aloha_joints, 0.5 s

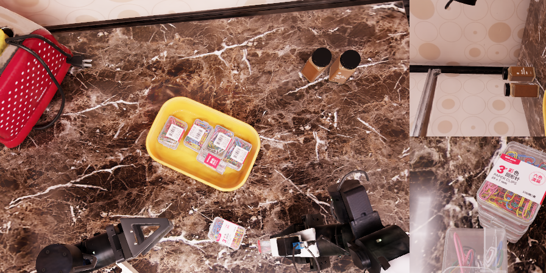R joints 20 73 34 -36 -49 -68, 180 -124 101, -3 78 -63, 100 1 -3, 25. L joints -15 76 16 57 61 92, 241 95 200, 26 -96 -2, -2 1 -100, 83. Camera 232 16 951, 22 -2 -98, -11 -99 -1
[-0.256, 1.320, 0.275, 0.991, 1.068, 1.599, 0.93, 0.358, 1.271, 0.596, -0.627, -0.848, -1.188, 0.28]

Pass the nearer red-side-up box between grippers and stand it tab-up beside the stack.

[-0.255, 1.320, 0.275, 0.991, 1.068, 1.605, 0.94, 0.346, 1.390, 0.484, -0.398, -0.845, -1.208, 0.15]
